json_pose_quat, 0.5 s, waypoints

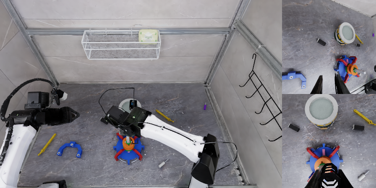R 250 -21 218, 51 -1 -86, -6 -100 -2, 30. L 298 251 249, 53 -42 -74, -8 -89 45, 19. Camera -120 -51 885, 65 -1 -76, -2 -100 0
{"right": {"position": [0.250, -0.021, 0.218], "rotation": [0.004, -0.964, 0.032, -0.262], "gripper": 0.030}, "left": {"position": [0.298, 0.251, 0.249], "rotation": [0.232, 0.932, 0.026, 0.277], "gripper": 0.019}}

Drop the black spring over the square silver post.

{"right": {"position": [0.228, 0.009, 0.217], "rotation": [-0.002, -0.965, -0.001, -0.260], "gripper": 0.020}, "left": {"position": [0.298, 0.251, 0.250], "rotation": [0.234, 0.931, 0.023, 0.279], "gripper": 0.018}}
